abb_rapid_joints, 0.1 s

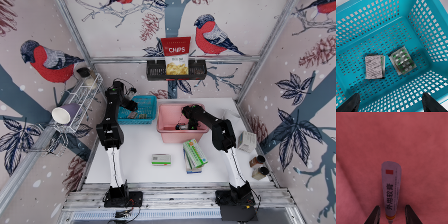R joints 27 139 117 -77 -1 -55, 383 -111 22, -15 -4 -99, 98 -17 -15, 29. L joints 7 135 140 -70 15 32, 543 317 168, 40 -22 -89, -48 -88 -1, 76. Camera -122 61 886, 65 0 -76, -1 -100 0
T_ROB_R: MoveAbsJ [26.7,138.6,116.9,-76.5,-0.9,-55.1], vmax, fine, tool0;
T_ROB_R: g_MoveTo 29.3;
T_ROB_L: MoveAbsJ [7.1,135.2,139.7,-70.4,15.3,31.8], vmax, fine, tool0;
T_ROB_L: g_MoveTo 76.5;

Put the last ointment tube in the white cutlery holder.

T_ROB_R: MoveAbsJ [26.6,138.5,115.5,-75.1,-1.9,-54.7], vmax, fine, tool0;
T_ROB_R: g_MoveTo 30.3;
T_ROB_L: g_MoveTo 76.2;
